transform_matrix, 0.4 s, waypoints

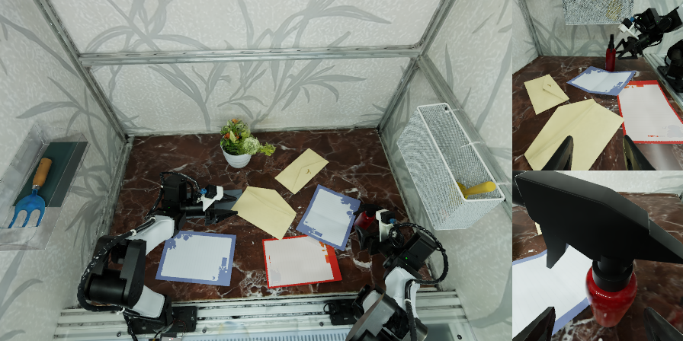R 243 -363 83, 87 22 -43, 23 -97 -4, 80. L 297 83 160, 9 -98 -18, -100 -9 -1, 44. Camera -110 21 968, 55 -2 -83, -4 -100 -1
right matrix: 0.430 0.226 0.874 0.243 0.060 -0.973 0.223 -0.363 0.901 -0.043 -0.432 0.083; gripper: 0.080
left matrix: 0.007 -0.996 0.087 0.297 -0.177 -0.087 -0.980 0.083 0.984 -0.009 -0.177 0.160; gripper: 0.044

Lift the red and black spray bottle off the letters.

right matrix: 0.399 0.179 0.899 0.265 0.077 -0.984 0.162 -0.370 0.914 0.004 -0.407 0.087
left matrix: 0.009 -0.997 0.082 0.298 -0.181 -0.082 -0.980 0.084 0.983 -0.006 -0.181 0.160; gripper: 0.045
